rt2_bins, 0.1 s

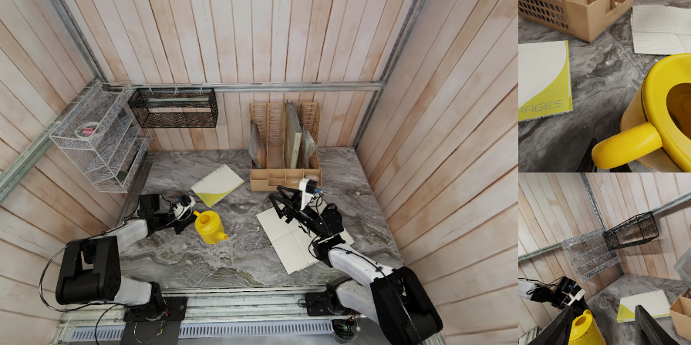R 275 -111 275, 60 76 24, 78 -49 -39, 59. L 307 198 81, 41 -75 -52, -87 -50 2, 14. Camera -133 -50 879, 64 -1 -77, -3 -100 -1

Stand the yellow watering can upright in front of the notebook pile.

0 128 128 128 128 128 128 91 128 128 127 128 128 127 255
